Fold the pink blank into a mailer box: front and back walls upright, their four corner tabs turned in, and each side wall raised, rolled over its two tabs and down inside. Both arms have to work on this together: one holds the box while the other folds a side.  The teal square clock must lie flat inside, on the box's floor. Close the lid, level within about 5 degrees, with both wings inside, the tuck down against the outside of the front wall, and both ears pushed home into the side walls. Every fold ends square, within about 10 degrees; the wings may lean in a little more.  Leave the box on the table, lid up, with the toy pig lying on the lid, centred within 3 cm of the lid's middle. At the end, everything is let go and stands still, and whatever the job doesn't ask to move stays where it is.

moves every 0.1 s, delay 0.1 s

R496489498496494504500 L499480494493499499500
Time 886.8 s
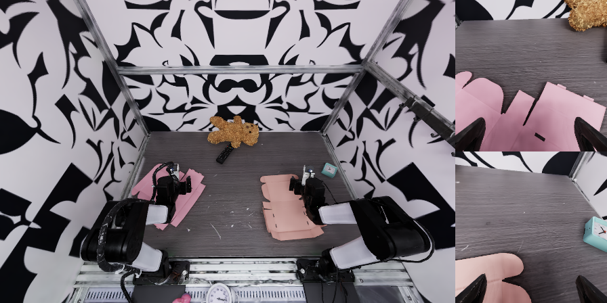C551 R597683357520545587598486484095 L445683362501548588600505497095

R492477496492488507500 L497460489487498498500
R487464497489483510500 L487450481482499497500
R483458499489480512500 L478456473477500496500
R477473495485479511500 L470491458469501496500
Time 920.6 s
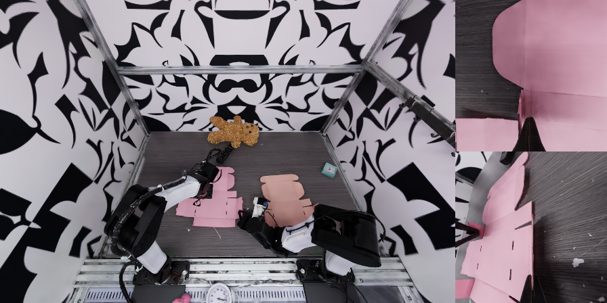C551 R517693320453550572572570498001 L471693344484594531598518496000

L489488506506499504500
L492489507506499503500
L494490507506498503500
L494490507506498503500
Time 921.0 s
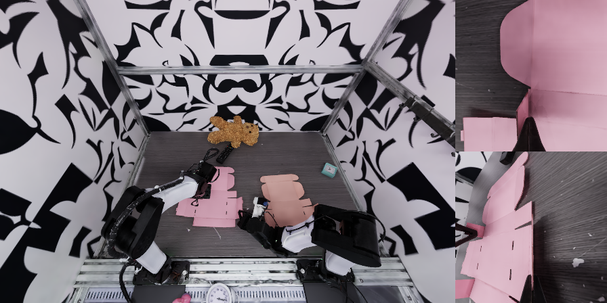C551 R517693320453550572572570498001 L469693344484594531598518496000

L494490508506498503500
L494490508506498503500
L495491508505498503500
L496493506504498502500
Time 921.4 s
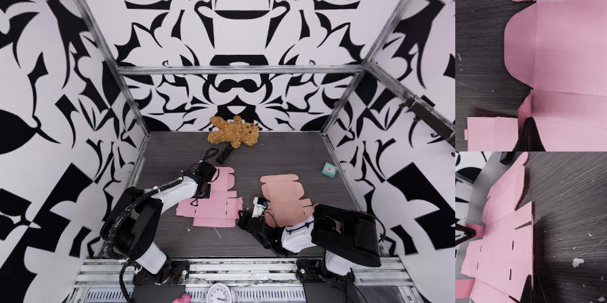C551 R517693320453550572572570498001 L469691345483593533598519497000

L497496504503499501500
L499497504
L500498502
hold
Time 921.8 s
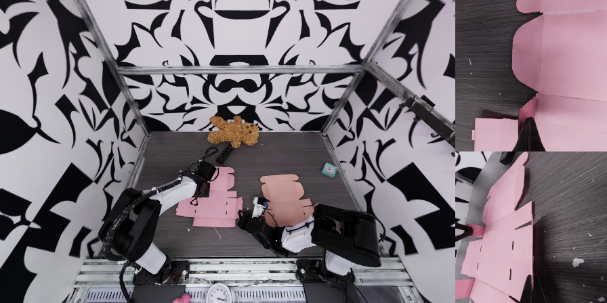C551 R517693320453550572572570498001 L468690346481591536598521498000

hold
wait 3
L506499495499504494500
L512496491498509488500
L516494488498513483500
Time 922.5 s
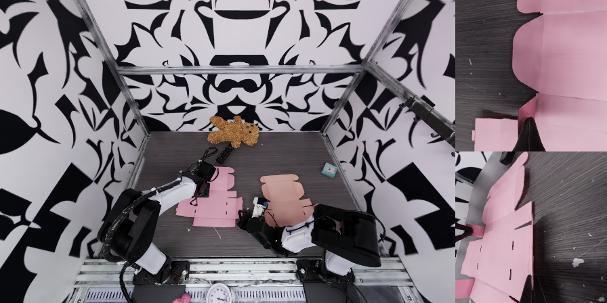C551 R517693320453550572572570498001 L467690346483592536598519497000

L520494487498516480500
L520498486497518480500
L520501486496520480500
L518502486496522481500
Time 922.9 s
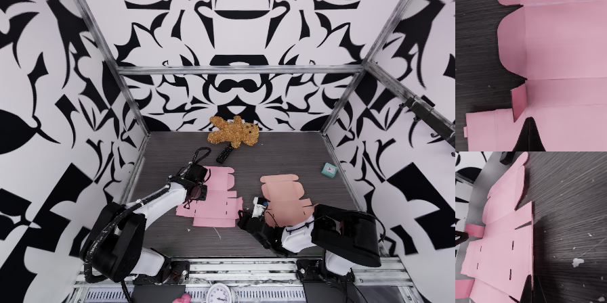C551 R517693320453550572572570498001 L470688340504594535599501484000

L518501486497523480500
L517500486498524480500
L518499485499524479500
L519499485499524479500
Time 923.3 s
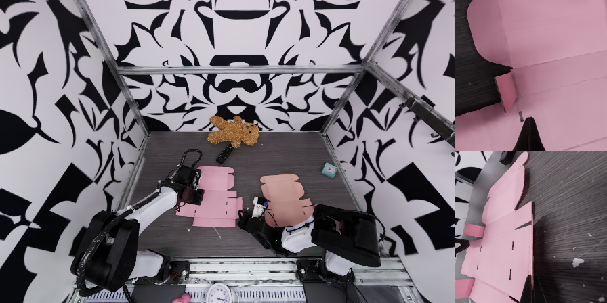C551 R517693320453550572572570498001 L470689336522593530595487471000

L519498485499525478500
L519500487499523479500
L519503487499522481500
L520513487499517485500
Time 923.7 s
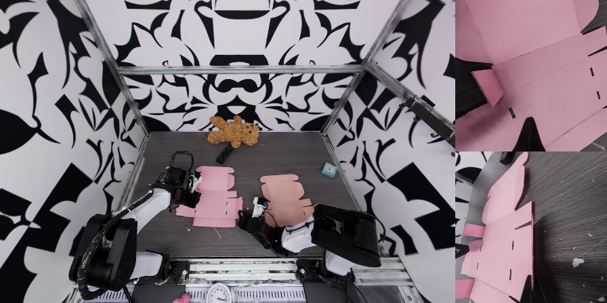C551 R517693320453550572572570498001 L472689332543587522584471454000

L520520489499512489500
R502503500500501500514 L516518493499508492500
R504505500500502500506 L513512497500506493500
R505507500 L511508500501504494500
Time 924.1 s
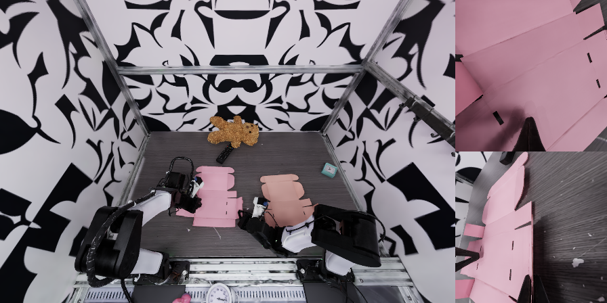C551 R518694320453551572572569498010 L474695329548586518579466449000

R506507500 L511508497501504494500
R513505500500502502505 L510510495500504494500
R522505499500502501505 L509510495499504494500
R526504499 L508510494498504495500
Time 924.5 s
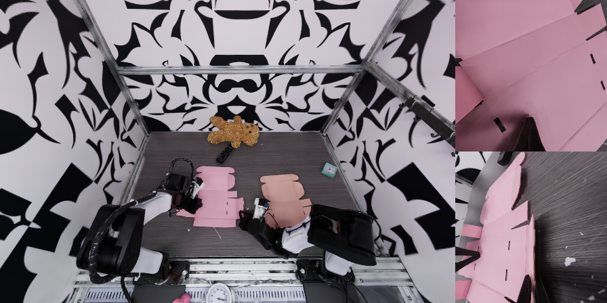C551 R520695319453550573571570498009 L475696330551584520578466447000

R526501501 L507510493497503497500
R520497508494495499507 L505510491496503498500
R513492514489489499507 L504510490495502499500
R504488517484484499512 L503510490495502499500
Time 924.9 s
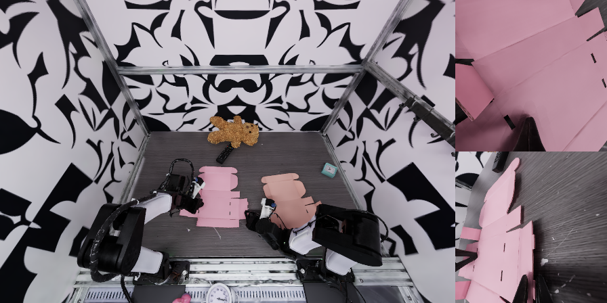C551 R527694321453551573570571496013 L476696330552582521576465446000

R495487512482478499509 L503510490495502499500
R488487508480475500513 L503510491495502499500
R489489506479473500509 L503510491495502499500
R488492504478473500509 L503510491495502499500
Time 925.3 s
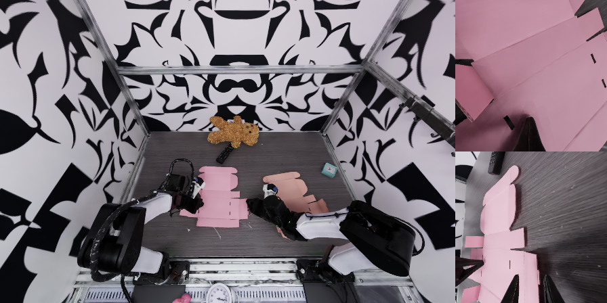C551 R529689330446560559570571493029 L476695330553582521576465445000

R487493505479473501505 L502510490495502500500
R483496507479474502500 L502510490494502500500
R483503505479476501500 L502510490494502500500
R486505500482479501500 L501509490494501500500
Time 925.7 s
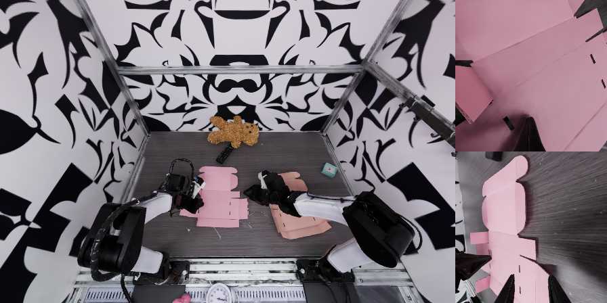C551 R526686339437568537571570493036 L476696330553582521576465445000

R486504495486483502500 L501510490494501500500
R486503494490487503500 L501510490494501500500
R486502496492490503500 L501510490494502500500
R487500499494492503500 L502510490494502500500
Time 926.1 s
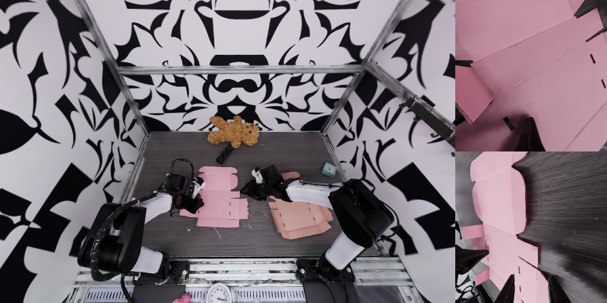C551 R523689340434572520573568494036 L476696330553582521576465445000

R487497500495493504500 L502509490494502500500
R488496501496494504500 L502509490494502500500
R488497501496494504500 L501509490494501500500
R488497502496495504500 L501509490494501500500
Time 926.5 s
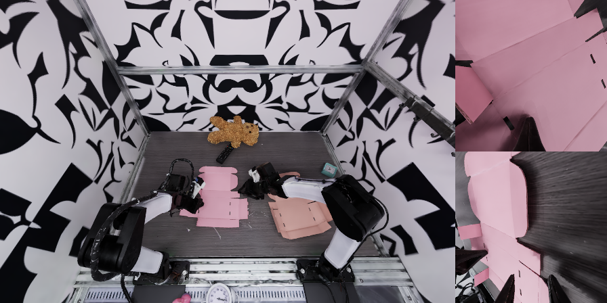C551 R520691342433573515573568494036 L476696330553582521576465445000

R490496500496495504500 L501510490494501500500
R492494499497496504500 L502510490494501500500
R494493497497496503500 L502510490494502500500
R494493498498496503500 L501510490494501500500
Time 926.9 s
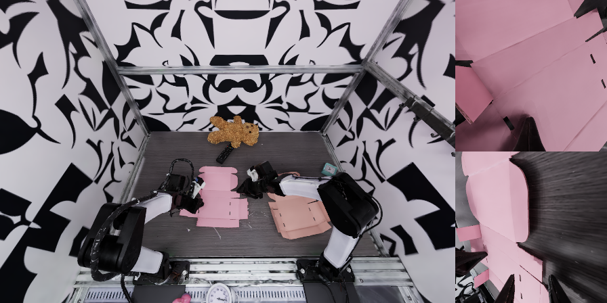C551 R519692342433573514573568494036 L476696330553582521576465445000

R495493498498497504500 L501510490494501500500
R495493499498497504500 L501510490494501500500
R496495498498497503500 L502510490494501500500
R496496499499498502500 L501510490494501500500
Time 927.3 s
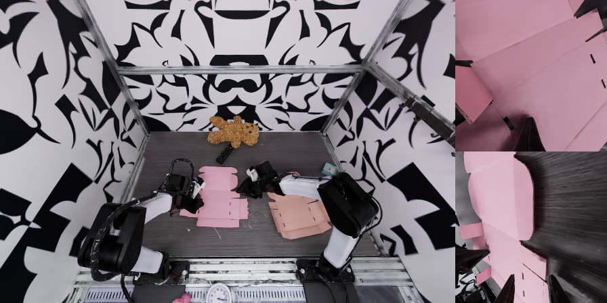C551 R518690342431572511572570495036 L476696330553582521576465445000

R499498499 L501509490494501500500
L501509491494501500500
L502510490494501500500
L502510490494502500500
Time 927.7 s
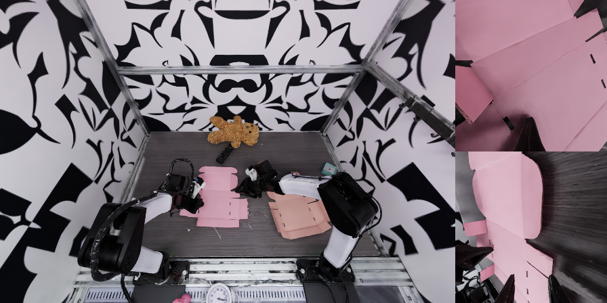C551 R517690342430571510571570495036 L476696330553582521576465445000

L501510490494501500500
L501509491494501500500
R504505500 L501510490494501500500
R506509500499500500500 L501510490494501500500
R509513499498499500500 L501510490494501500500
R510517497497499500500 L502510490494501500500
R507513496 L502510490494502500500
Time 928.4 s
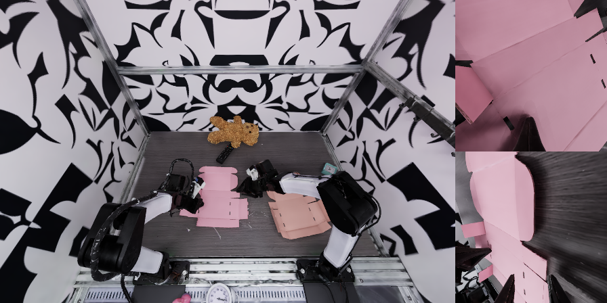C551 R519691343430571509571570494036 L476696330553582521576465445000

R504509494 L501509490494501500500
R501505495 L501510490494501500500
R501505495 L501509490494501500500
R495505496 L502509490494501500500
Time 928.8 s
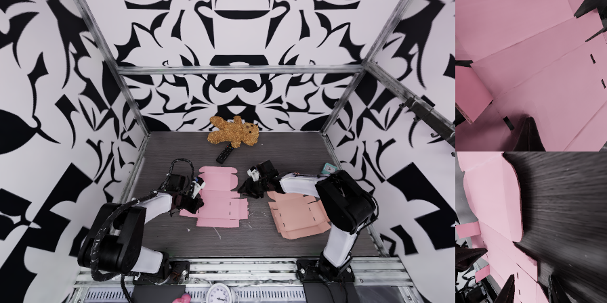C551 R520693342430571508571570493036 L476696330553582521576465445000

R489505496 L501510490494501500500
R484504497 L501510490494501500500
R480503498 L501510490494501500500
R478503500 L501510490494501500500
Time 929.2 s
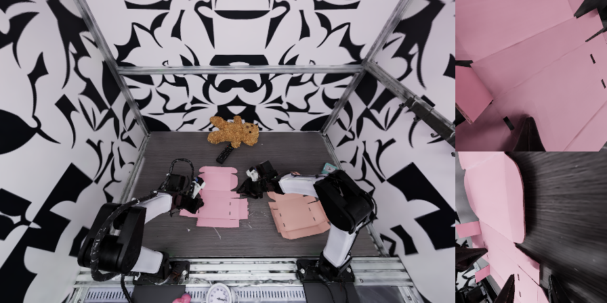C551 R518693342429570508570571495036 L476696330553582521576465445000

R479503502 L502510490494501500500
R487503503500503498495 L502509490494501500500
R493504503500503498495 L501509490494501500500
R497504503500503498494 L501510491494501500500
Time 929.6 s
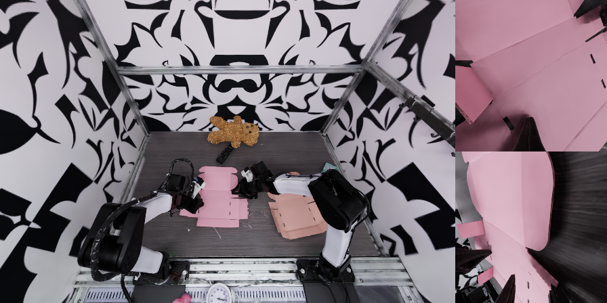C551 R513693342429570506570571495033 L476696330553582521576465445000

R498503503500503498494 L501510490494501500500
R498502503501503498494 L501510490494501500500
R498501502503503499494 L501510490494501500500
R497500502504502499494 L501510490494501500500
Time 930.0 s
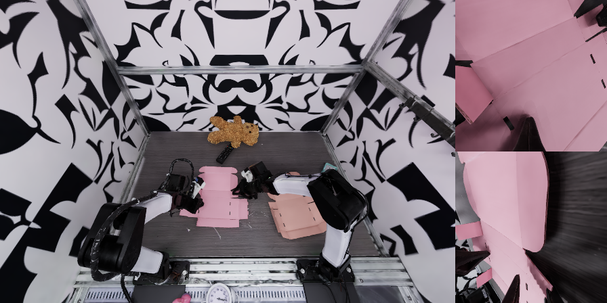C551 R513694342430571507571571494025 L476696330553582521576465445000

R498499500504501499494 L502509490494502500500
R500499499503501499494 L502510490494502500500
R501499499502501500494 L502510490494502500500
R502499499501501500494 L501509490494501500500
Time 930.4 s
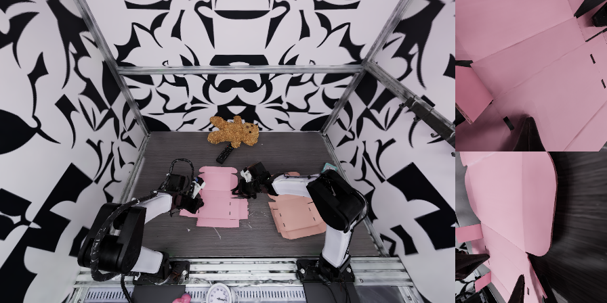C551 R512694342431571510571570496015 L476696330553582521576465445000

R502499498501501500495 L501510490494501500500
R501498498501501492495 L501510490494501500500
R499497498502501484495 L502509490494501500500
R498495498501502477495 L501510490494501500500
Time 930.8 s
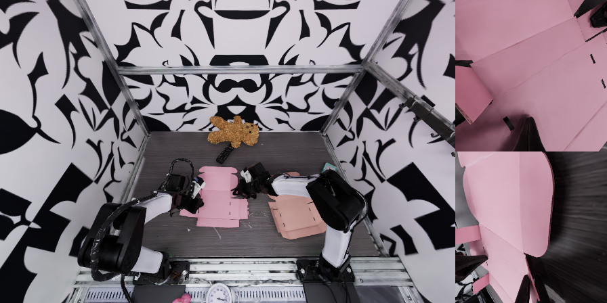C551 R512694342433573510573568496006 L476696330553582521576465445000

R499496498501502472500 L501510490494501500500
R503499497500502471500 L501510490494501500500
R503500498500502471500 L501510490494501500500
R503500498499502471500 L501510490494501500500
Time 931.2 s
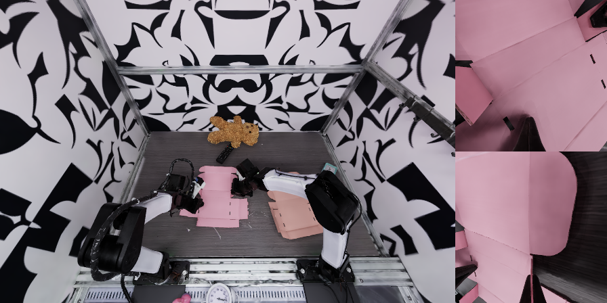C551 R510693342453588512588548496001 L476695331553582521576465445000

R503499498499503471500 L501510490494501500500
R503499497499503471500 L501510490494502500500
R503499497499503471500 L501510490494502500500
R503499497500503471500 L502510490494502500500
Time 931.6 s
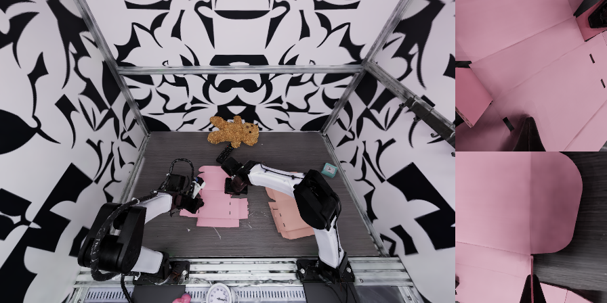C551 R508692343480597512598521496001 L476695331553582521576465445000

R503499497500503471500 L502510489494501500500
R504499497500503479500 L502510489494501500500
R506499497500503487500 L501510489494501500500
R506499496500502494500 L500509490494501500500
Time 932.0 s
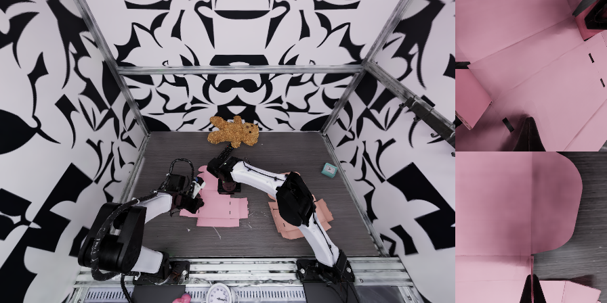C551 R507691343505599512600496496001 L476695331554582521576465445000

R505499496500502496500 L500509490494501500500
R505499496499502496500 L500509490494501501500
R505499496499502497500 L500509490494501501500
R505499497499502497500 L500509490494501501500
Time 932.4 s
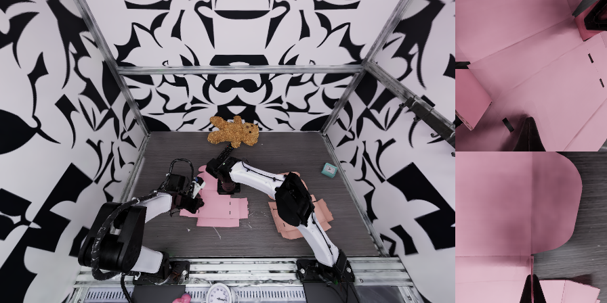C551 R507691343506599513600494495001 L476695331554581521575464445000

R504499497 L500509490494501501500
R503499498 L500509490494501501500
R503499499 L499509490494500502500
L499510490494500502500
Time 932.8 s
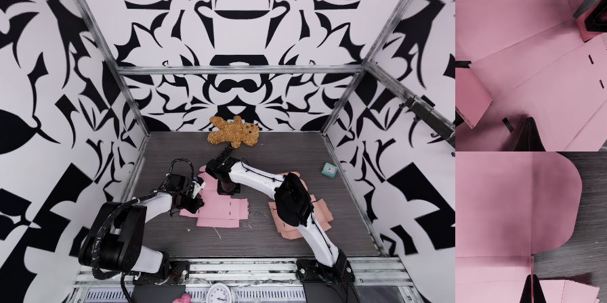C551 R507691342507599512600493494001 L476695331555581521575464445000

L499510490494500502500
L499510490495500502500
L499509490495500502500
L504496493494500502500
L509482496494500502500
L511474498495501502500
L513471515499501501500
L513471532503501500500
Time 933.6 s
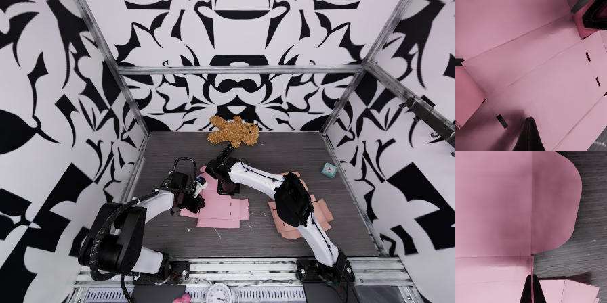C551 R508691342508599511599492494001 L478692330552584516575464445000

L511478532503501499500
L510488534502501499500
L510494535503502499500
L510493539504502499500
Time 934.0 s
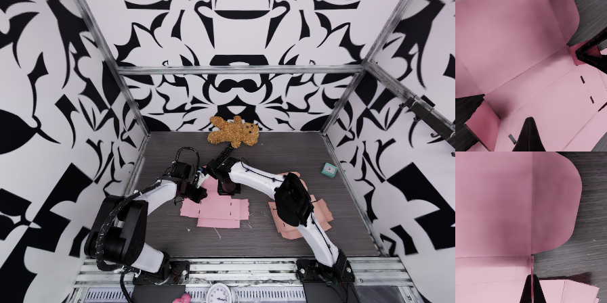C551 R508691342508599511599492494001 L480689339551584518576466444000

L511491544507503499500
L511490548508503500500
L511491546508504500500
L508496542507503499500
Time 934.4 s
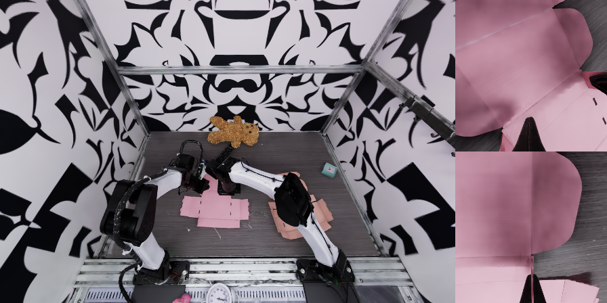C551 R508691342509599512599492494001 L482690353550584520576469442000

L505501537506503498500
R500499499505500500500 L503505534505502498500
R500498498509500500500 L502505533505502498500
R500498498511500500500 L501501530506501497500
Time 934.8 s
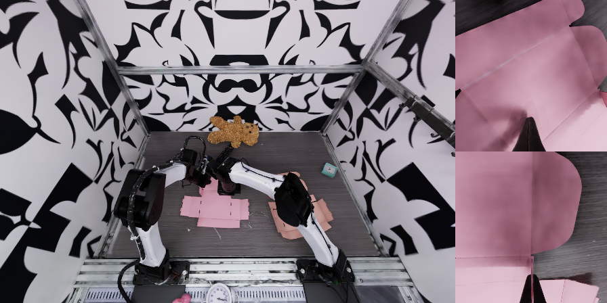C551 R508691342508599514600493494001 L483695360549585519575470441000

R499497498515500500500 L502495524506501497500
R499497498517500501500 L502495516505501498500
R499497497520500501500 L502495511504501498500
R498496497520501500500 L502496510503501498500
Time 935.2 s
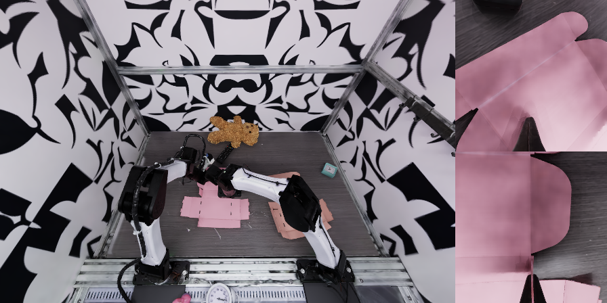C551 R508691341507595530600494494001 L483695364551584521574470440000

R498497497520501500500 L502497509503501499500
R498497497520501499500 L502498508
R499497496521501499500 L501498508
R499497496521501499500 L501499507
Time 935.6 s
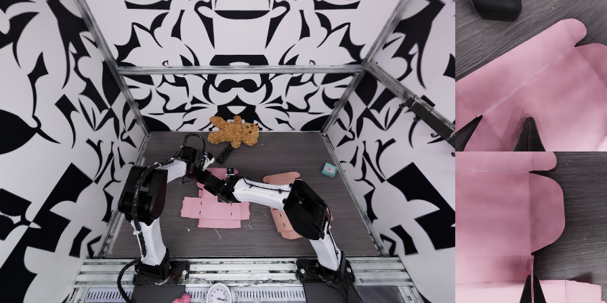C551 R508690340508588546600494494001 L483694364551583522574471439000

R499498496521501500500 L501499505
R500498496520501500500 L500499502
R500498496520501501500
R500499496520501500500
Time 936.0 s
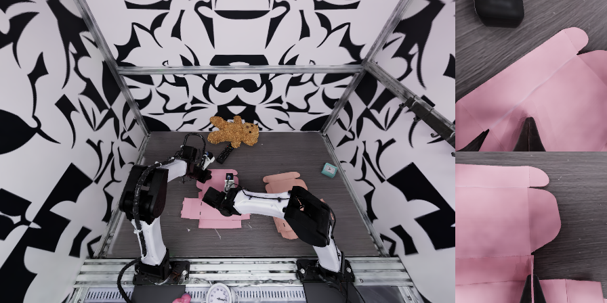C551 R508690338509577563600493494001 L483694366551583523573471438000

R499499496521501501500
R499499496521501500500
R499499497515501501500
R500499499509502501500
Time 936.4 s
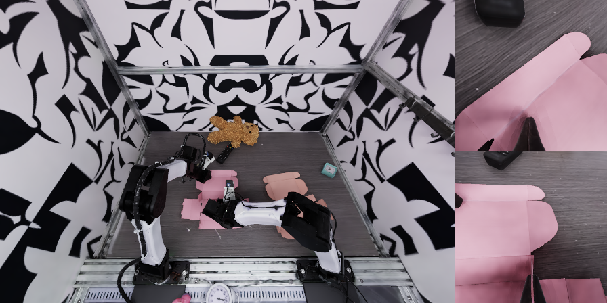C551 R508690337509563577600493493001 L483694366551583523573471438000

R499499501505502502500
R500499502504502502500
R500500502504502502500
R499500501504502502500
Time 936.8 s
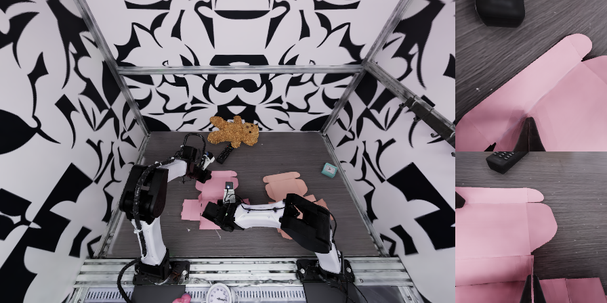C551 R508690336509560579600493493001 L483694366551583523573471438000

R500500501503502501500
hold
hold
R500502501
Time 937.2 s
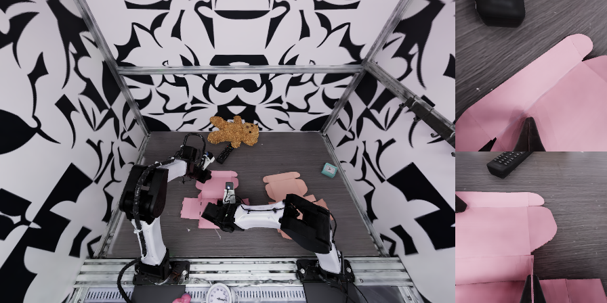C551 R508689336510558581600495492001 L483694366551583523573471438000

R500502501
R500502500
hold
hold
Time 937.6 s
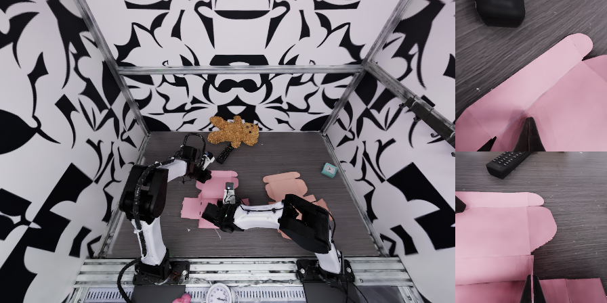C551 R508689336510558581599495491001 L483694366551583523573471438000

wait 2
L500482493
L499465486
L496458474499500499500
L494460465499499499500
L494477468497499499500
